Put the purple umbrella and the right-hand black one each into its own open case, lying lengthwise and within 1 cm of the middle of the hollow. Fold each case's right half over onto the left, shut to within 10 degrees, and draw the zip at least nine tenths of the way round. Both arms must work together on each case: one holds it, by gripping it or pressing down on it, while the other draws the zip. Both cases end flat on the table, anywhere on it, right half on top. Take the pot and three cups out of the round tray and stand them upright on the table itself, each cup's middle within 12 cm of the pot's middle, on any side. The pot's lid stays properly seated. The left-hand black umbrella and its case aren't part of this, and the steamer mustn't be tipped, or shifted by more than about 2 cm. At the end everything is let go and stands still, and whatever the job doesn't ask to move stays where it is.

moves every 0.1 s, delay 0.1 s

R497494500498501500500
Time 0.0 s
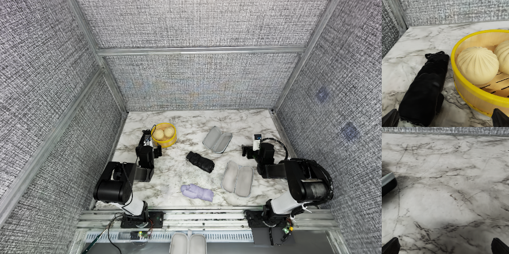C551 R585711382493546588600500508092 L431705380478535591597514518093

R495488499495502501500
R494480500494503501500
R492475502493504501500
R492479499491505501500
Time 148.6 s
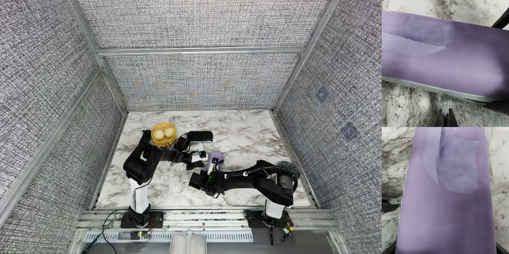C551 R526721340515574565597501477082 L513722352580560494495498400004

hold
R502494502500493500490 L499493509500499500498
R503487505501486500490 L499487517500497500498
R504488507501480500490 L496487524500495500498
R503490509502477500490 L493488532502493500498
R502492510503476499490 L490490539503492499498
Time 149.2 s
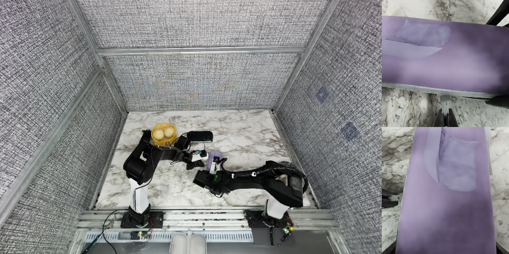C551 R527720340503577564600503492082 L513721353579561492494495400003

R501493511504475498490 L487491545504491499498
R502493512505475498490 L483492547504490499498
R502493512505475498490 L480492547504490499498
R503493511505475498490 L478492543505493499498
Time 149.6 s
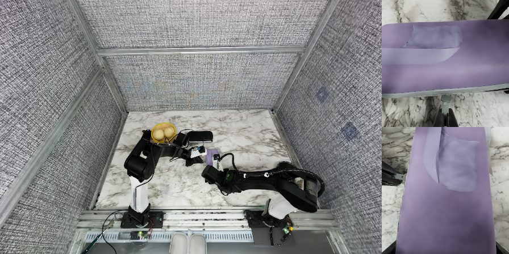C551 R528720343487577563599504516082 L511720360579561496500494400003

R505493510506474498490 L477492540505497499498
R507493509506474498490 L479492533505502499498
R508493510506474498490 L482492526505505498498
R508493511507474497490 L486492519505508498498
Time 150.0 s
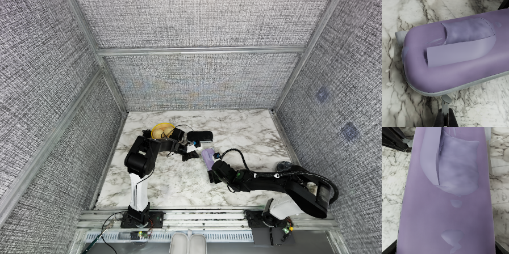C551 R530720345469577556591506541082 L504720369579562497502494400003

R507493512507475497490 L489492514505509498498
R506492511508475498490 L491492512505510497498
R505492511508475498490 L491492512505510497498
R504492511508474498490 L493492511504510497498
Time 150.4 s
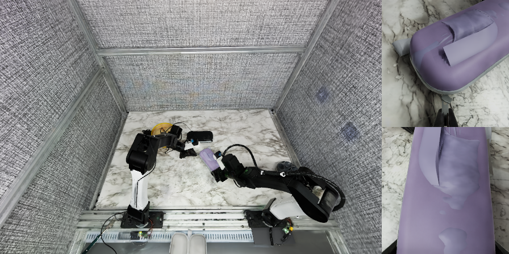C551 R533720347457577547579507561082 L502720370578561491493493400003

R503492511508474498490 L494492511504509497498
R502492512508472499490 L493493510504507498498
R499492513507471499490 L493494508504505498498
R497491514507470499490 L492494509504505498498
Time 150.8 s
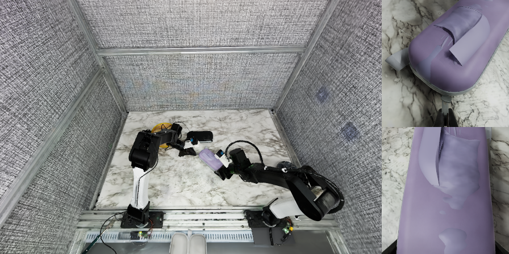C551 R537720351446576537563507577082 L501720370578561484485493401003

R495491514507469499490 L492493510504505497498
R495492512508468499490 L494494511504506498498
R495493511507468500490 L495495509504507498498
R494495508507469500490 L497497507504507498498
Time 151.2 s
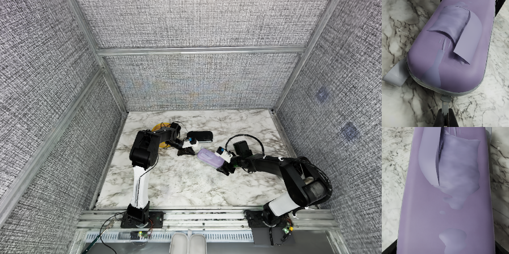C551 R537720356438575523541506591082 L500720371577560480480494402004

R494497506507472500490 L498499505504507498498
R493497504506475500490 L499500504504506498498
R494498505506477500490 L500500503504505498498
R493497507506478500490 L502500503504505498498
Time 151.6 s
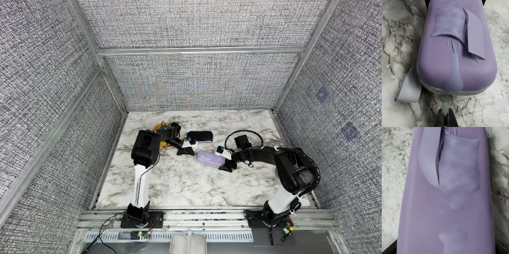C551 R538721358434574510520505598082 L499720371577560477476494403004

R493499508505479500490 L503501503504505498498
R494499507505483500490 L504501503503505498498
R494499505505489500490 L504501503503504498498
R495499503505493500490 L503500503503503498498
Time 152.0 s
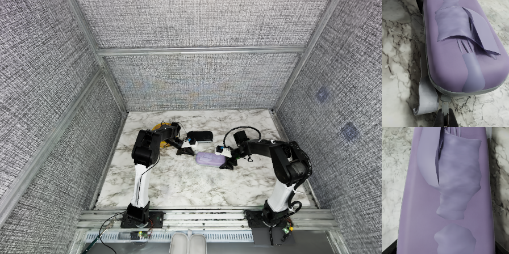C551 R537721360433574500505504600082 L499721371576560476473495404004

R495499502504495500490 L503500503503502499498
R495499502503496500490 L503500502502502499498
R495499503503497500490 L503500503
R495499503503498500490 L502500503
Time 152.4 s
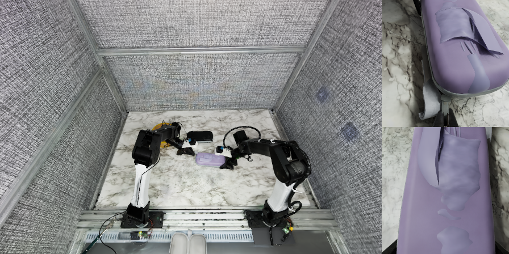C551 R537721360433574500503503600082 L499721371576560475472496404004

R495499503 L502500502
R496499503
R496499502
R497499502
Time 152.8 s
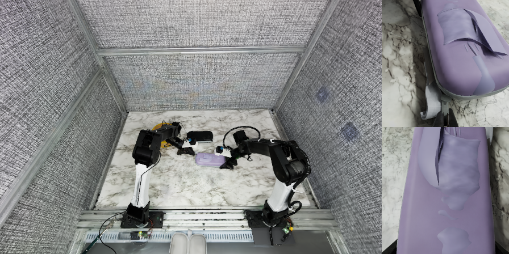C551 R537721359433574500502502600082 L499721371576560475471497404004

R497499503
R499499503
R500499503
R500498503
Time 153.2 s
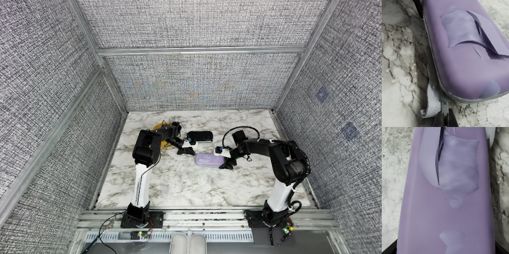C551 R536721359433574500501501600082 L500721372576560476471498404004

R500499503
R500499502
R501499502
R501499502
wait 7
R500499501500500500514 L500500500499500500524
R500499501500500500512 L500500500500500500524
R500499501500500500509 L500500500499500500517
L499501497
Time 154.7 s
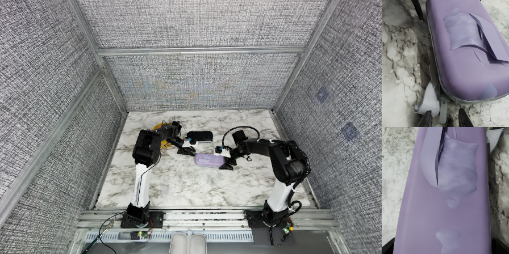C551 R536721360433574500501501600092 L500720373577560477471500404026

L499501497
L499501496
L499502496
L499501497
R508484500 L496490498
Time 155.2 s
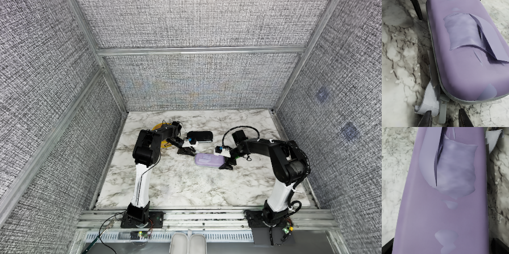C551 R536721360433574500501501600092 L500720372577560476471499404026

R516467500 L492479500499499501500
R522453499 L490467503502495505500
R526444497 L489458504504490509500
R531448490499503499500 L489449505506486514500
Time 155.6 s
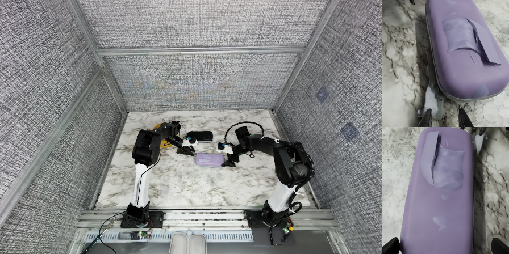C551 R541710363433574502503499600092 L499716372576561476474496404026

R535457483495506498500 L488447505506483517500
R538475479491512496500 L490466504504487515500
R538488479490516495500 L492487501501491511500
R537497480489519493496 L493501500500495508500
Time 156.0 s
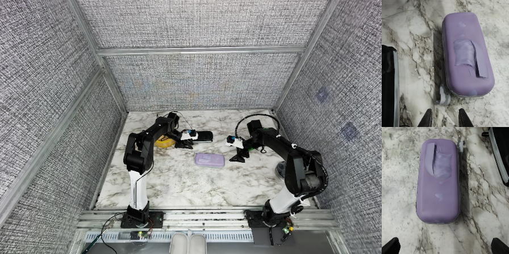C551 R551698361434575507513502599092 L497702374572569488485498401026

R538504479488522492500 L494502501501496506500
R539506480488523491495 L495501501502497505500
R540507481488524491500 L495500501502498505500
R540506482489524491500 L496498502503499504500
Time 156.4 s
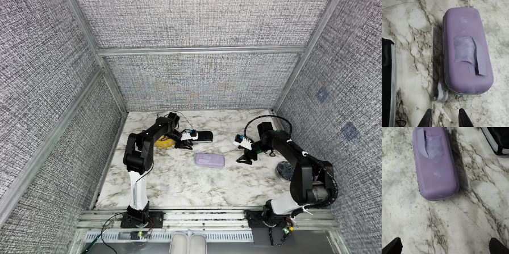C551 R562697357440579514534509593086 L496704373569571488488495401026

R540507482488525491500 L499495502504500502500
R539508481488525491500 L500494501503500500500
R539508481488524491500 L501494501
R539508481488524491494 L501497500
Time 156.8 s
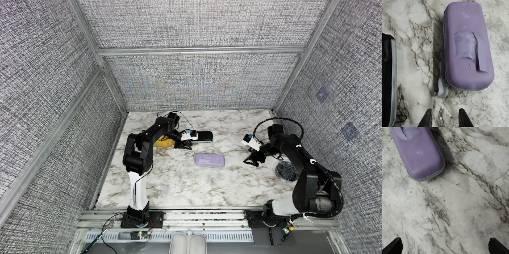C551 R573697354450584520557514581086 L495702374568573490489497401026

R540507481488524491494
R539507480488524491495
R539507479488524491500
R539508479488524491500
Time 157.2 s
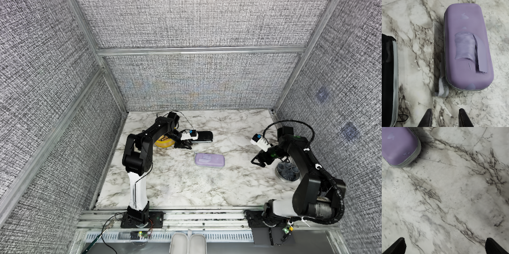C551 R585697351460589524575517564079 L495702374568573491489498401026

R539508479488524491500
R539507479488524491500
R539505479488524491500
R539504480489524491494
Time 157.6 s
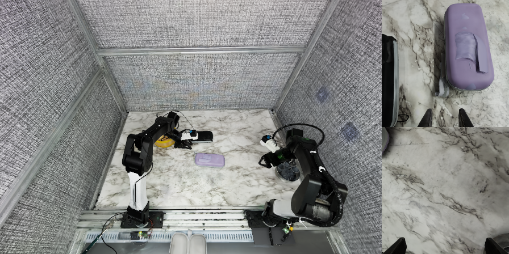C551 R596698347471593523589517542079 L495702374568573491489498401026

R539502481489524491494
R540500483490524491495
R540499484490524490500
R540501484490524490500
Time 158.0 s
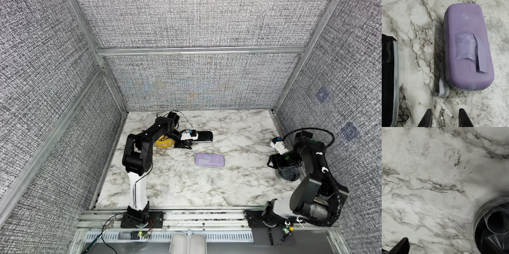C551 R607698343482596520597514518072 L495702374568573491489498401026

R540502483489524491500
R541503483488524491500
R539502484489523491500
R530502486491517492500
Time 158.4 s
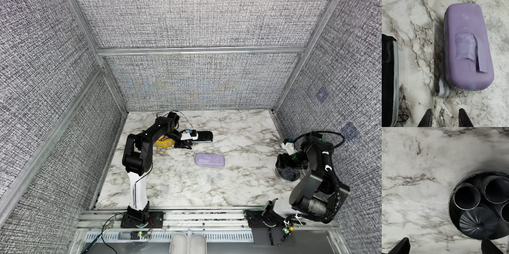C551 R618699340492599515599509494072 L495702374568573491489498401026

R524504486493513494494
R521506488494509495494
R520508489495508495500
R518507491496506495500
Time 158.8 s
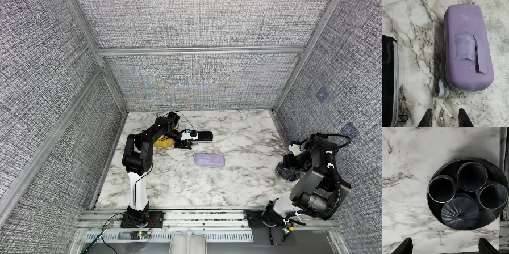C551 R623700337496599510598506483066 L495702374568573491489498401026

R517506493497505495500
R516507493497504496500
R515508493497504496500
R515508493497504496500
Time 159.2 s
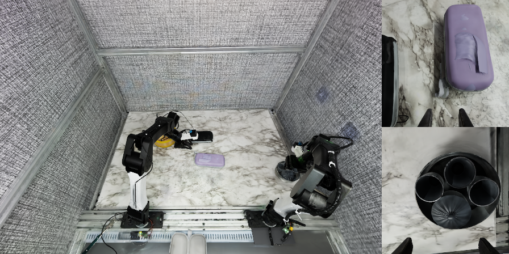C551 R626701336497600509598505479066 L495702374568572491489498401026

R514507493497503496500
R511506493497503496500
R508505494497502496500
R507504494497501497500
